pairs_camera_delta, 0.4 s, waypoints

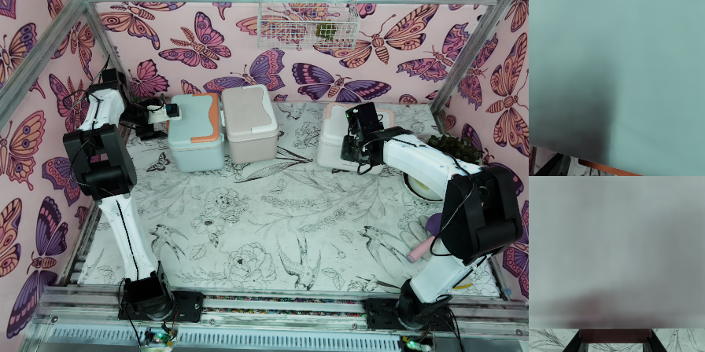R 268 -70 908, 13 -2 99, 98 16 -12, 42. L -309 -158 980, 44 12 89, 9 98 -17, 69. Camera 842, -1 -56 -83

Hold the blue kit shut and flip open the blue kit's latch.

R: position x=+7 y=+2 z=-2 rotation rx=+0.1 ry=-1.3 rz=-2.2 grip=-42 | L: position x=+1 y=+1 z=+0 rotation rx=-0.1 ry=+0.1 rz=+0.0 grip=-40
